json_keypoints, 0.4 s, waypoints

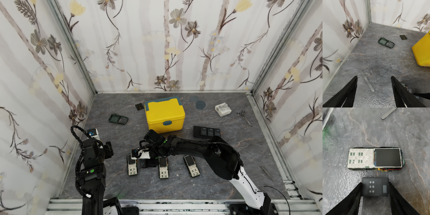R 248 192 18, -10 60 -79, 99 15 -1, 53. L 279 387 163, 78 20 -59, 25 -97 0, 70. Camera -100 94 904, 63 0 -78, -2 -100 -2
{"right": {"points": [259.4, 120.0, 113.1, 211.2, 186.6, 18.2, 283.9, 197.5, 17.4]}, "left": {"points": [184.8, 362.9, 233.1, 290.2, 343.8, 163.0, 267.6, 430.6, 162.7]}}

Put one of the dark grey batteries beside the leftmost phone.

{"right": {"points": [260.4, 118.8, 111.4, 213.4, 184.4, 15.9, 282.5, 195.3, 15.1]}, "left": {"points": [183.7, 362.1, 231.7, 290.0, 343.5, 162.5, 267.0, 430.6, 162.3]}}
